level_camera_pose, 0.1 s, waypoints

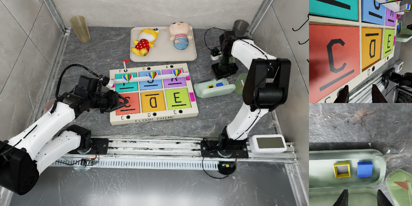R 328 753 527, 13 99 9, 95 -15 29, 39. L -133 730 371, 72 65 25, 66 -75 6, 28. Camera 840, 0 89 45, 100 -1 0
R582688382513599509595485529039 L467682343572565525566425506028

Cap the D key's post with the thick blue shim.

R587698382500600500597500524039 L480680348580548536550413505027
